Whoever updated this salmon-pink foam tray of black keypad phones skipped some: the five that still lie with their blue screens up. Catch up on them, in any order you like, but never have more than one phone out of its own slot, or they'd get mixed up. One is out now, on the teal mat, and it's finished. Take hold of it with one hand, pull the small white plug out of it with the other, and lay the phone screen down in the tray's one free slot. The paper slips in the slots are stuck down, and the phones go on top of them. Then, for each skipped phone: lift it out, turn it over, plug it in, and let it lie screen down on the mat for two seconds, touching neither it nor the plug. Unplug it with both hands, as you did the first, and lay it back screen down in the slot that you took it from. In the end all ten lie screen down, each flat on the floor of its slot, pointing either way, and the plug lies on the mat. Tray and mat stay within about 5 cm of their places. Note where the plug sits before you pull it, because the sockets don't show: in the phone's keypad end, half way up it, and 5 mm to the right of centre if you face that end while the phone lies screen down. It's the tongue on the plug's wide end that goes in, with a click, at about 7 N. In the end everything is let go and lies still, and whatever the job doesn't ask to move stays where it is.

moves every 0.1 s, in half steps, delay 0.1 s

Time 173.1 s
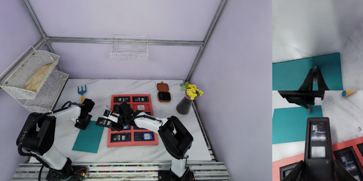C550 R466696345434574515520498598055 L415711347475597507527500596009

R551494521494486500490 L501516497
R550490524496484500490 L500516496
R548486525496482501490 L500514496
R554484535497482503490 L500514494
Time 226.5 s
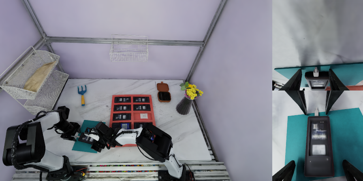C550 R439710323434573515523501597088 L408713329523597494522501598052

R501494504 L482494509504504511500
R501494504 L489498506504504522500
R500492504 L489498506507504536500
R498490505 L488498507511500545500
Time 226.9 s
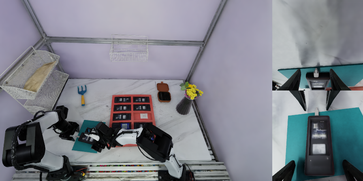C550 R439710323434573515523501597088 L407712329518598495523501597054

R496488506 L483500506512496549500
R496490506 L478502508513494553500
R499496503 L476502509513492551500
L476500511515492550500
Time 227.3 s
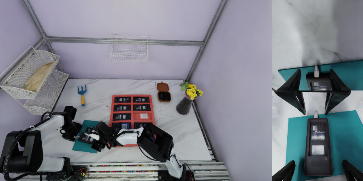C550 R439709324432572516523501597088 L408712329497600499527502596054

L481500512513490540500
L486500509512490532500
L486498509508492522500
R499506498 L492500507506494515477
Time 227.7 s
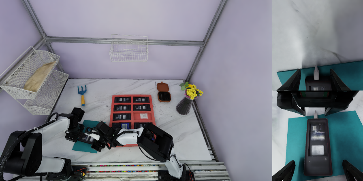C550 R439709324432572516523501597088 L408712329480598503525502597054

R497508497 L498502505504494509477
R495510498 L500504504503496507488
R494514496501500497493 L497504503502498506500
R492518495501500497493 L493504503502498506500
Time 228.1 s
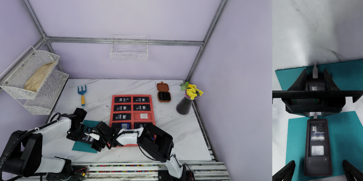C550 R439709324432571516524501597087 L409712329477597505523501597032

R494518496501500497495 L491504504500498506500
R495518498 L491504504500498506500
R495520498 L491504504
R497520497 L493504503
